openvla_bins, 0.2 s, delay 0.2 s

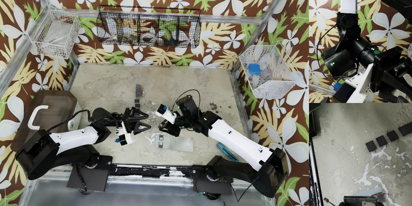R 38 112 801, -71 25 66, 36 -68 64, 28. L -32 78 708, 98 2 -21, 13 72 68, 64. Camera 926, 2 -52 -85

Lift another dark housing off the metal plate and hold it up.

123 125 112 136 101 136 42 128 129 128 128 128 129 182
